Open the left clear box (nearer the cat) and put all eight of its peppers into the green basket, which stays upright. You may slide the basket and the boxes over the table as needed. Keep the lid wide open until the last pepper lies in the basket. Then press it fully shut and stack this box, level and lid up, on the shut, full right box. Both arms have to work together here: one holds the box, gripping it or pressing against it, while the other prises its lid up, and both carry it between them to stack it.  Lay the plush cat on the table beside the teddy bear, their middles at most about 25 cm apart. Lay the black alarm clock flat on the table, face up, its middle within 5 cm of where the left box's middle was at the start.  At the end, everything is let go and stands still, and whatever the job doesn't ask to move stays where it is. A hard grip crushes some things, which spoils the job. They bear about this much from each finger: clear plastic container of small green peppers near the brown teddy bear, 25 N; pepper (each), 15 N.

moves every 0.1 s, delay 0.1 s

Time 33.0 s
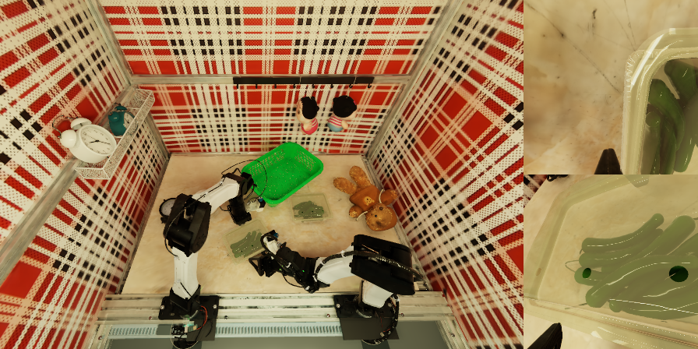C550 R492709318424551540565551557071 L478708348509598482547480414000

R498487508493501508506 L502500482491500499500
R499486510493502508506 L502500482491500499500
R499484512495503508500 L502500482491500499500
R499483512497503507500 L502500482491500499500
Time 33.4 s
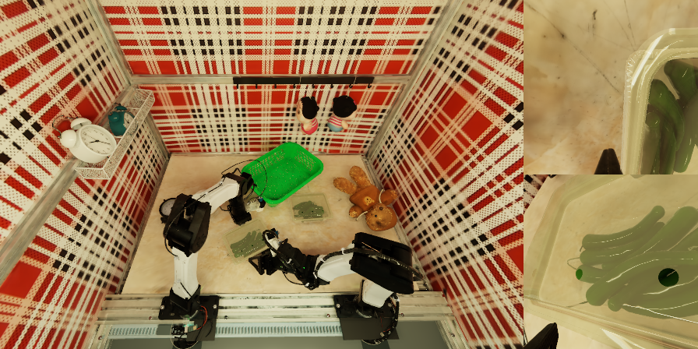C550 R492710318422552535562557554077 L479708349509598482547480414000

R499483511499504506500 L502500482491500499500
R499483511501505506500 L502500482491500499500
R499483512501506506500 L502500482491500499500
R500483512501506506500 L502500482491500499500
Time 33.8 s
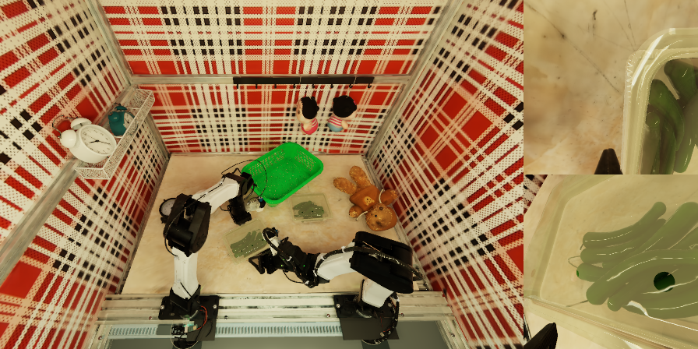C550 R492710318421552532561559553078 L479708349509598482547480414000

R499483512501506506500 L502500483491500499500
R500483511502505505500 L502500483492500499500
R500483512502505505500 L502500483492500499500
R500483512502505505500 L502500483492500499500
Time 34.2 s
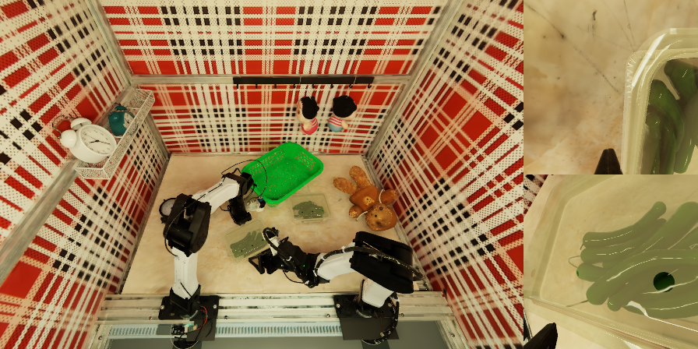C550 R492710318421552532561560553078 L479708349509598482547480414000

R499484512502505505500 L502500483492500499500
R499484512502506505500 L502500483492500499500
R499484512502506505500 L502500483492500499500
R499484512502506505500 L502500483492500499500
R499484512503506505500 L502500483492500499500
R498483509497503507505 L502500483492500499500
R497481505492500509505 L501500483492500499500
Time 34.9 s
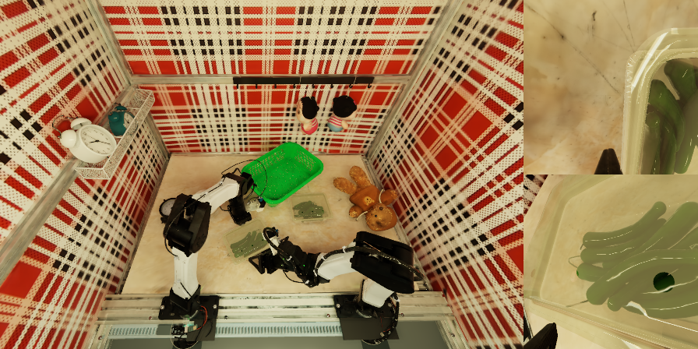C550 R492710318421553531561560552079 L479708349509598482547480414000

R497479507491499509507 L501500483492500499500
R498479509491499509505 L501500484492500499500
R498480510493500507505 L501500484492500499500
R498482510496501506500 L500500485493500500500
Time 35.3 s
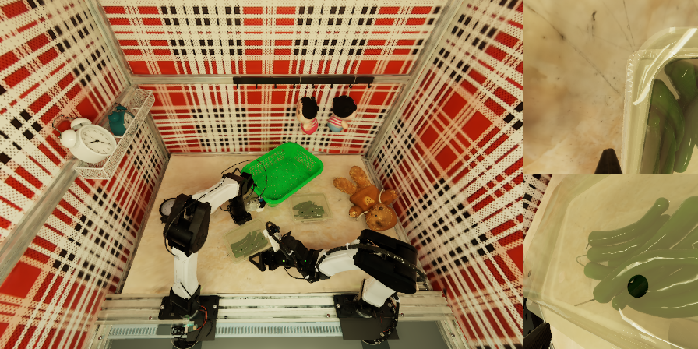C550 R493708318418552523556568547087 L479708349509598482547480414000

R498485508498502504500 L500501488494500500500
R498489505499501503500 L498501492496500501500
R499492501499501502500 L498501496497500501500
R501495498499500501500 L497501500498499500500
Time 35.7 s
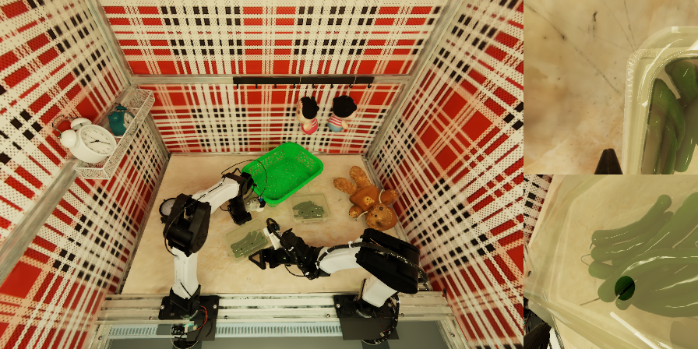C550 R493707318417552520555571544089 L479708349509598482547480414000

R501495498 L497501500
R501495498 L497501499
R501495498 L497501499
R501496498 L497501499
R501496498 L497501499
R501497498 L497501499
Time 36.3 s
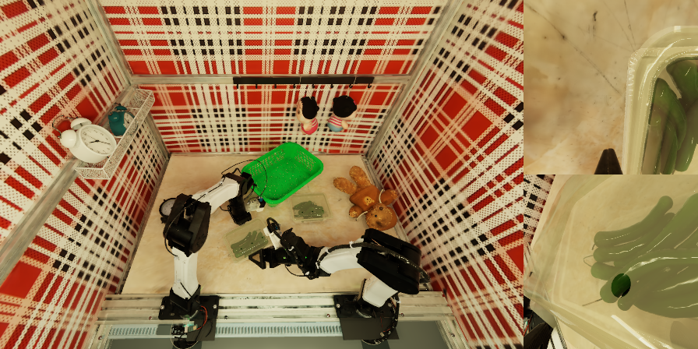C550 R493706318417552520555572543089 L479708349509598482547480414000

R501498498 L498501500
R500499499 L498501500
L498501501
L499501501
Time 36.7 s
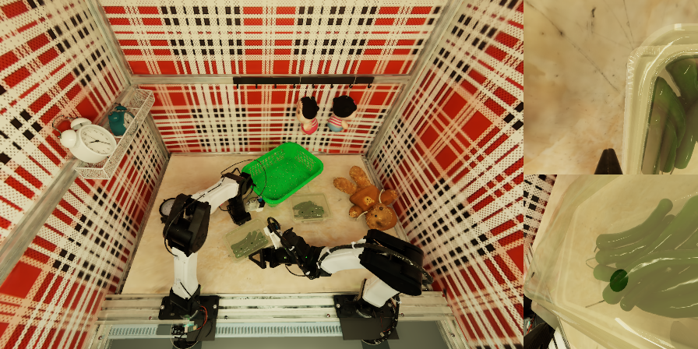C550 R493706318417552520555572543089 L478708348510598480547478415000

R499500498 L501502504
R499500498 L501502505
R499500498 L501502505
R499500498 L501501505
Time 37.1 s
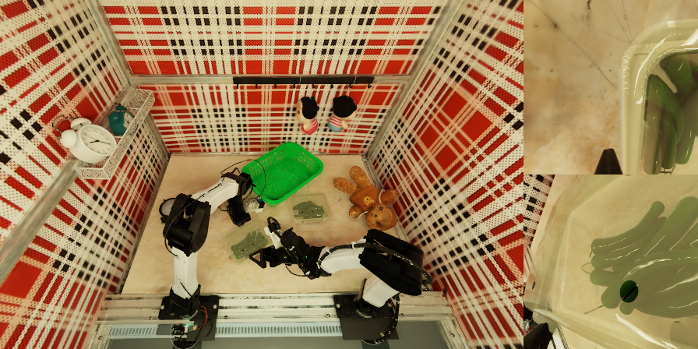C550 R493706318417552520556572542089 L478708347509597479548477415000

R499500498 L501501505
R499500498 L501500504
R499499498 L501500504
R507500508504498499500 L500500504502496500500
R514501518507498497500 L498500503502492500500
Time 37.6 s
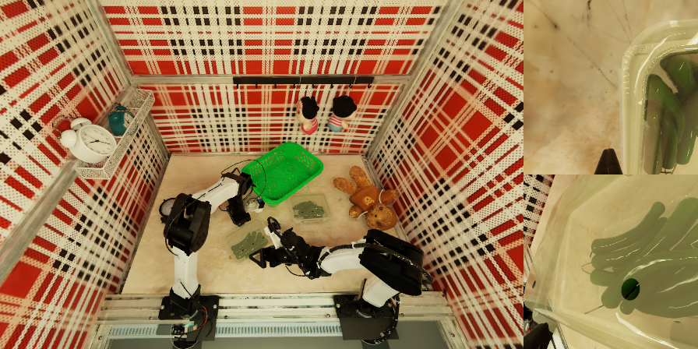C550 R493706319417552520556571543089 L478708347509597479547477415000

R516503515512507496491 L498500502502493500500
R515504506515517495491 L498500498501495501500
R515507497515528494489 L499499493
R515510494511534493494 L498499494
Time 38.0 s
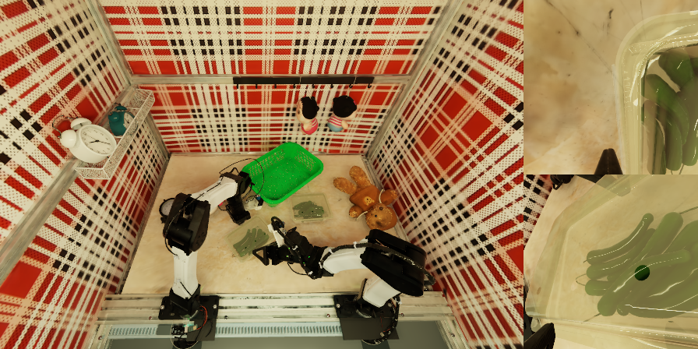C550 R496705322420550533560565547080 L478709349511598481551478417000

R516512495505539494495 L498498496
R518516497500542494500 L497498499
R514517498497542494500 L497497502503499502500
R512520496496541493500 L498496505504499501500
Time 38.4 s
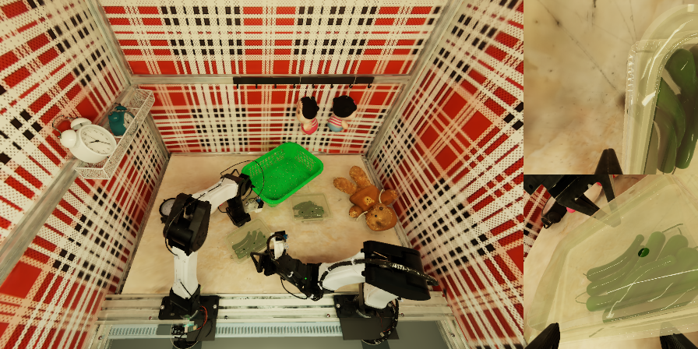C550 R494702319434544561571562533074 L478709347511597478552475418000

R514519495495536491505 L498495505504499501500
R518519495495532489505 L499496504
R519514497496524486496 L499499503
R517512498497517483500 L499501503
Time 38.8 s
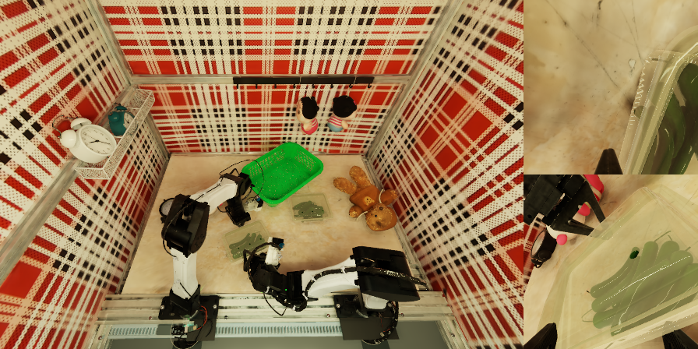C550 R489698318454544577574567506077 L478708347511597480553478418000

R519517497497510483500 L499501502
R521523496498506483500 L499501501
R523528494498503484500
R520528493498501484500
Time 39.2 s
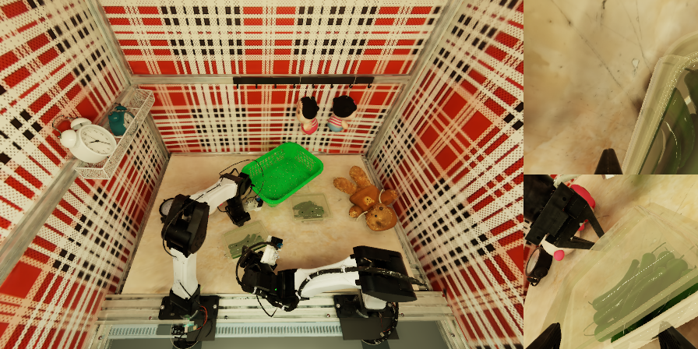C550 R489695319463546581575566497073 L477708348510598481553479418000

R518526493498501486500
R517525492498500486500
R516523493498500487500
R514517495499500489500
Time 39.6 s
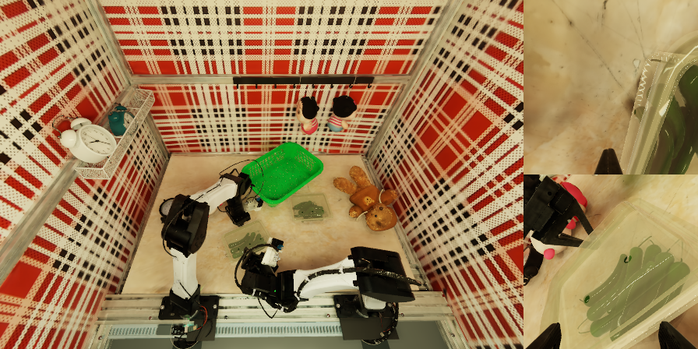C550 R491698318466548581578562496073 L477708348510598481553479418000

R511512497499500491500
R509509498499500493500
R507507499499500495500
R505505500500500496500
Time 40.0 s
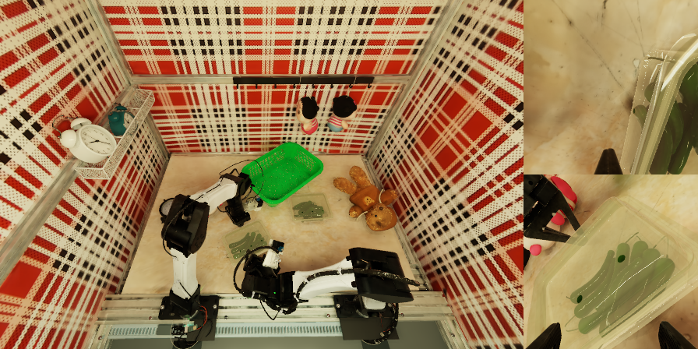C550 R493700317469550581581558495073 L477708348510598481553479418000

R503504500
R501503500
hold
hold
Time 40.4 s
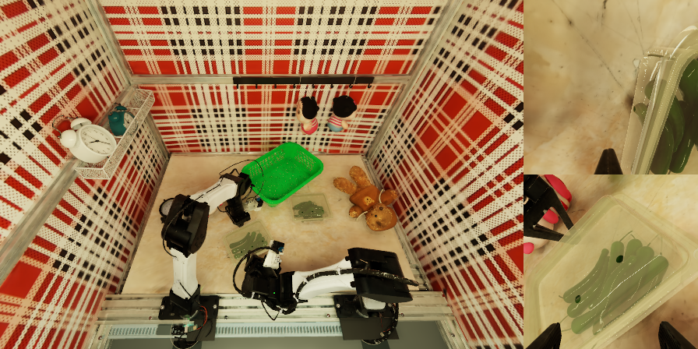C550 R494702317471551581583555495073 L477708348510598481553479418000

R499498500
R498497500
R498497500
R498497500
R498497500
R498497500
R499498500
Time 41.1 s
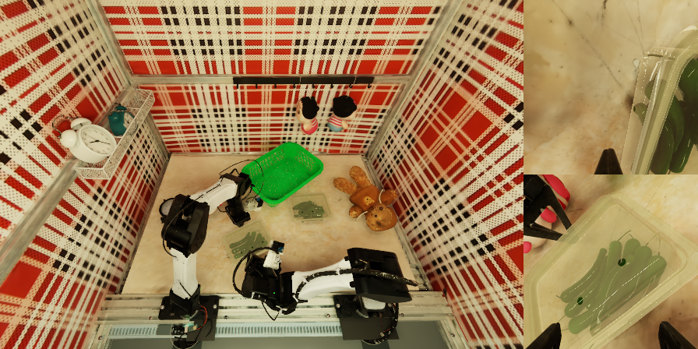C550 R494702317471552581584554495073 L477708348510598481553479418000

R499498500
hold
hold
hold
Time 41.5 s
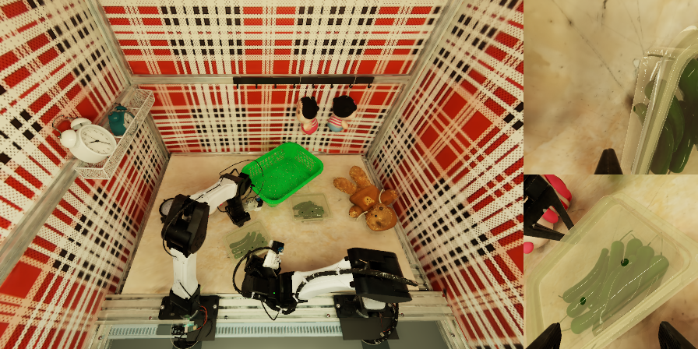C550 R494702317471551581583555495073 L477708348510598481553479418000

R495501495499489499500
R491502489498479498500
R491502485498471499500
R490500483497466500500
R489499483499463502500
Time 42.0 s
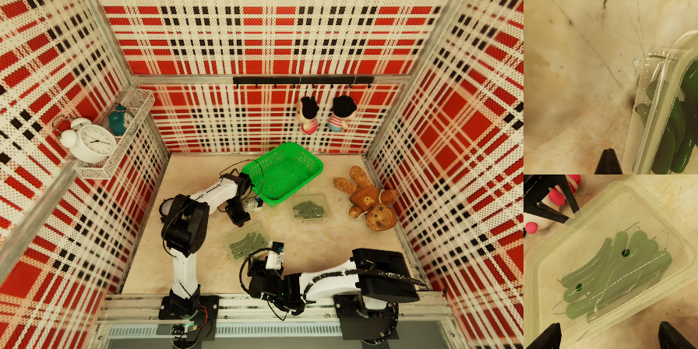C550 R495704314460553575585552510073 L477708348510598481553479418000

R487494484500462504500 L500500500500501500500
R485494488501463505500 L500500500500503500500
R484495490503464506500 L500500500500504500500
R486501498503470505500 L501500500500506500500
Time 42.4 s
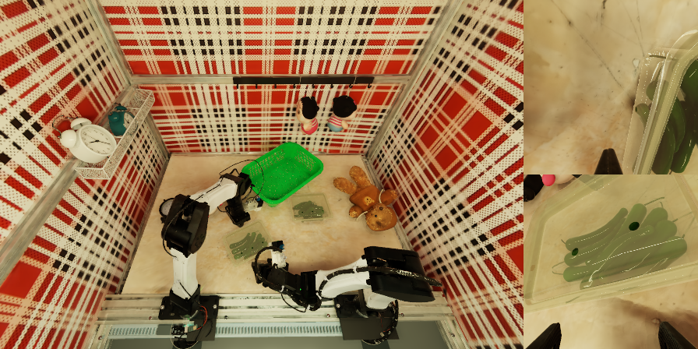C550 R496707312440555558580549535073 L477708348510598481552479417000

R489505503504475504500 L501500500500507500500
R487502506503482504500 L501500499499507500500
R487501506502487503500 L502500499499506500500
R487496503501491504500 L502500499499504501500
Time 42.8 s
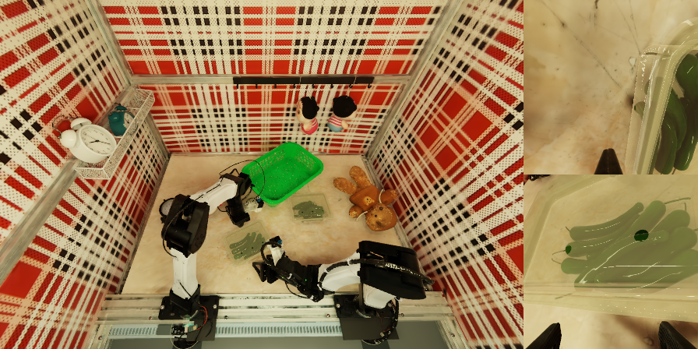C550 R496711314431554548572547551073 L477708348510598481548479415000

R487494502500493505500 L503500500
R488494502499495505500 L503500499
R489494503499496504500 L503500499
R489494504499497504500 L503500499
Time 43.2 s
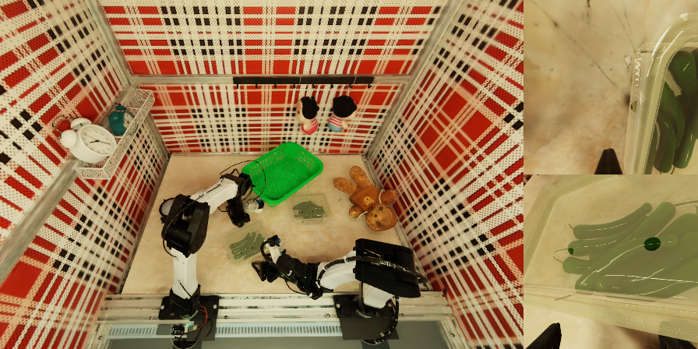C550 R495711315429554545570546555073 L477708347510598480547478414000

R488493504499497504500 L503500498
R489493505499498504500 L503500497
R489493505499498505500 L503500496
R490492506500499505500 L503500495498501500500
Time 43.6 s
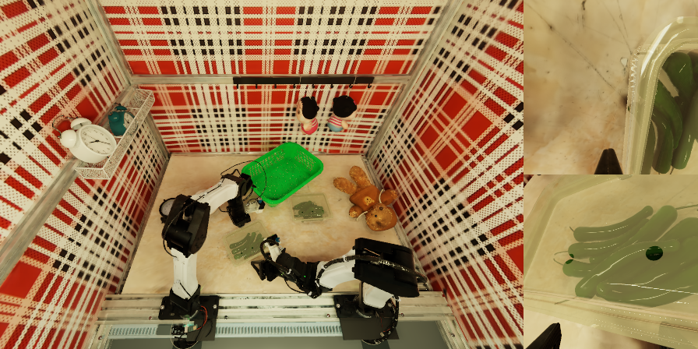C550 R495711316428553545569546555073 L478708347509598480546478414000

R490491507500499505500 L503500493
R489489508500500506500 L503500490496500500500
R489487509501501506500 L503500488495500499500
R488486508500500507500 L503499487494500499500
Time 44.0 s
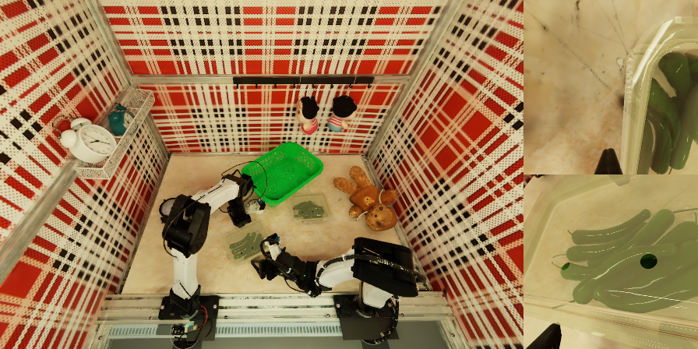C550 R495711317428553546569546555073 L478708346509598480545478414000

R488486507500500508500 L503499485494500499500
R487485505497499509500 L503499485494500499500
R486485504494498510500 L503499485494500499500
R486483504490497512505 L503499486494500499500
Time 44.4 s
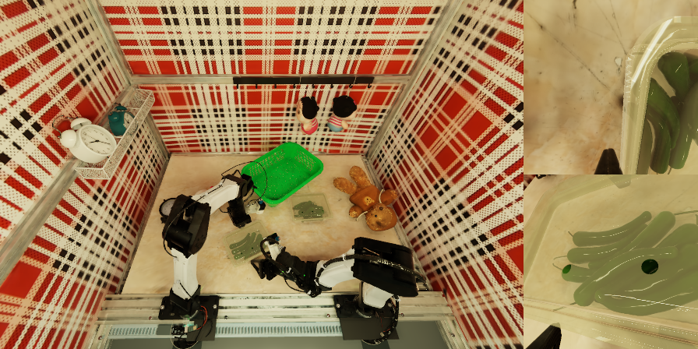C550 R494711316428553545569547555073 L478708346509597479545478414000

R486481503487496514505 L503499486494500499500
R487478505485496515509 L503499487494500499500
R488475506485496515506 L503498488495500499500
R490474508486496514508 L503499489495500499500
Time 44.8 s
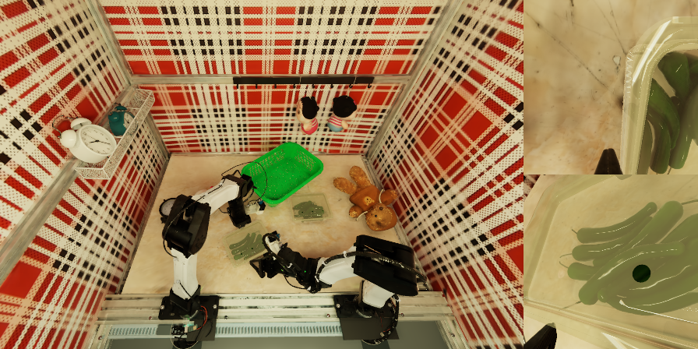C550 R494710316424554536564557551080 L478708345509597479545477414000

R491474511487497513506 L503499489495500499500
R491475512490498511506 L503500492496501499500
R491477513493499509500 L503501495
R491480510496500508500 L502501499500501500500
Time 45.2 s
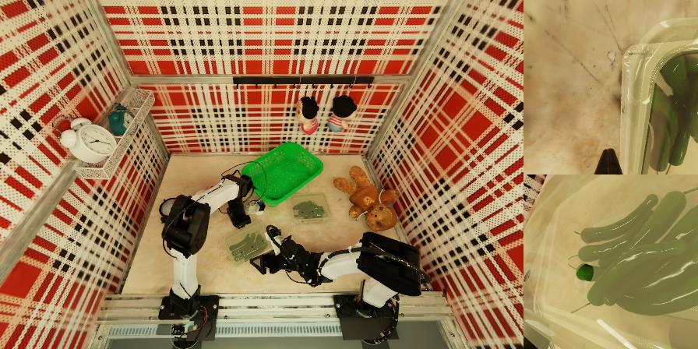C550 R494709316420554525559567545088 L478708344509597477546476415000

R491483508497500506500 L501501503501501501500
R492485504498499506500 L500502507503501501500
R493487500497498505500 L499501511504501500500
R497488503498501504500 L498502513504501500500
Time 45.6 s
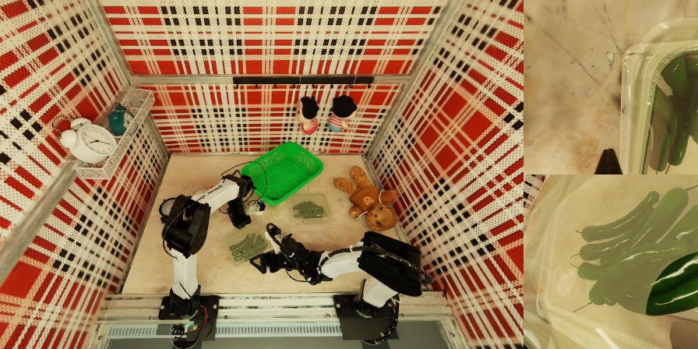C550 R494709316419554523558568544089 L478708344509597477546475415000

R501488505499504504500 L497502515504501500500
R506489503500511504500 L497502515504501501500
R511489501501518503500 L497502516505500501500
R510489499504524502485 L496502517506500502500
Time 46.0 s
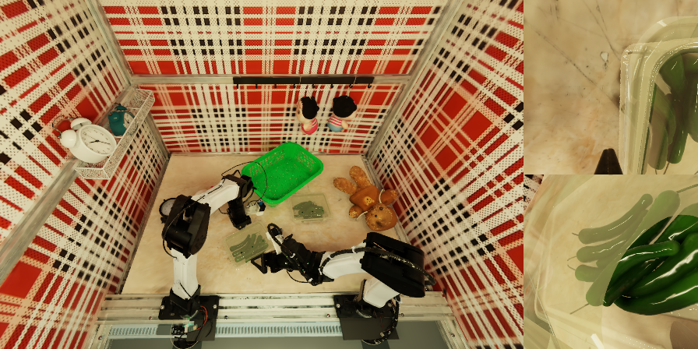C550 R496709315421555526561568541089 L479707343510596475546473415000

R507489497505526502485 L496503522508500502500
R506492499506528500491 L495504524509500502500
R508495502506530499500 L494504526509500502500
R508495504506531498500 L494504525509500502500
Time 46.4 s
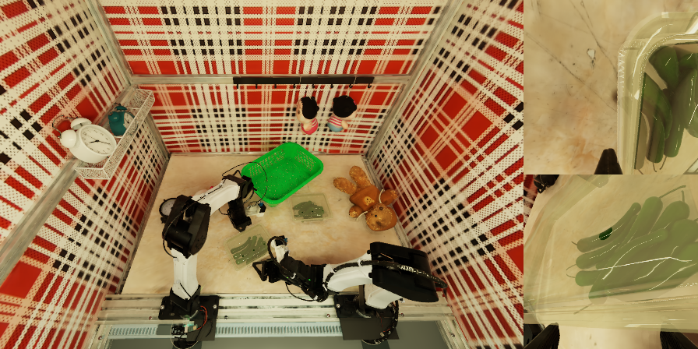C550 R497708310429554545569564533075 L479707341511596473545471416000

R505493505507531499500 L495504523508501503500
R503497504506530498500 L495504517506500503500
R504501501506528496500 L495503511504500502500
R502504499505523495500 L496502505
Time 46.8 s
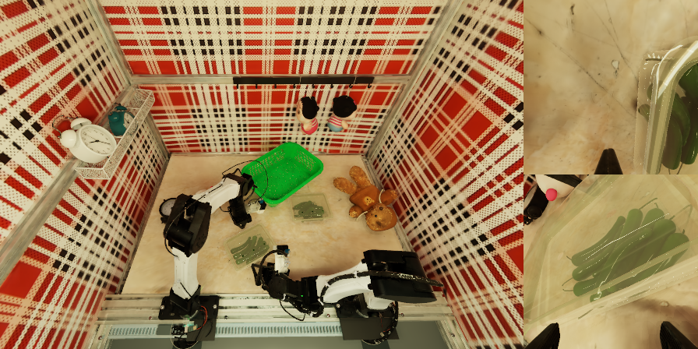C550 R496706308444551565577560519075 L479708346509597479544477413000

R501504497504519494500 L498501501
R504505500502513495500
R506504502501509497500 L500500498
R508504504500506498500 L500500497
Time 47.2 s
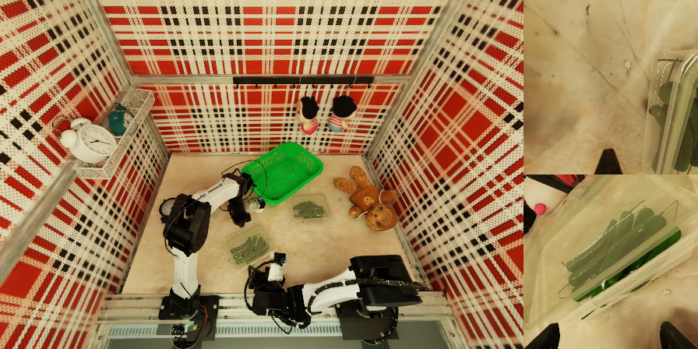C550 R495706306457551575582556510075 L478708348509598481545479413000

R504503503500504499500 L500500497
R501502502 L500500497
R500502501 L500500497
R499502501 L500500497
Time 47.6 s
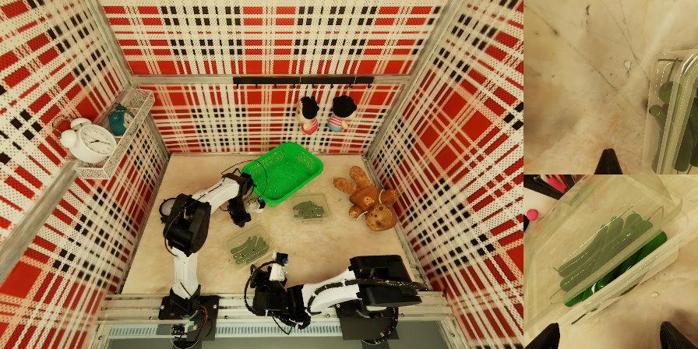C550 R497707307460551576583555507075 L478708348509598481545479413000

L500500497
L500500497
L500500498
L500500498
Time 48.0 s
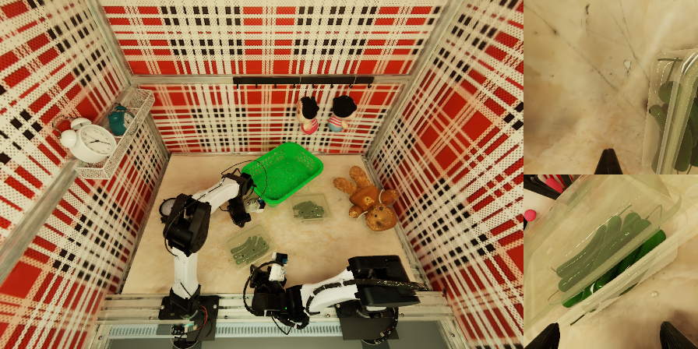C550 R496707307461551576583555506075 L478708348509598481545479413000

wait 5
R500501502500497499500 L502499496500498500500
R500502504501494499500 L503499493
R499501505500495500500 L504499490500497500500
R500502506499498500500 L505496492502496499500
R501499507498503502500 L507493493503497498500
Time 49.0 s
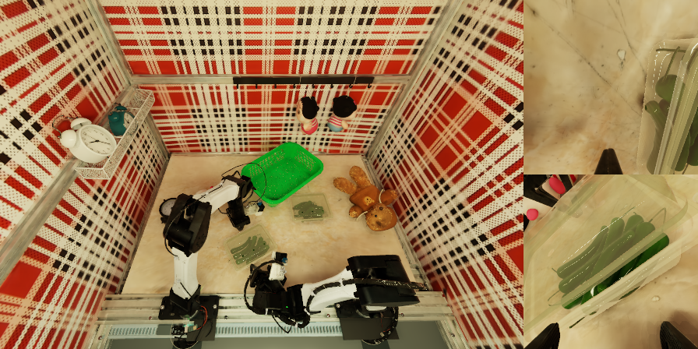C550 R496707308459550577583554509075 L477710344507597477547476415000

R503498507498507504500 L509492494504498498500
R501495504497511504505 L509493498505498498500
R499492501498515502505 L508494501504499498500
R496487501499514499496 L507494504504499498500
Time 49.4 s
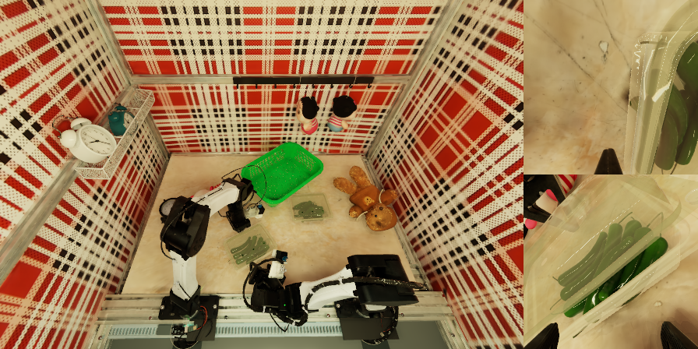C550 R495706310463550578582557502077 L477710341507597477548476416000

R497485503500513496500 L506494505504499498500
R504491501500508495500 L506494505504499498500
R510499501500505495500 L506494505504499498500
R513505500500502494500 L505495505504500498500
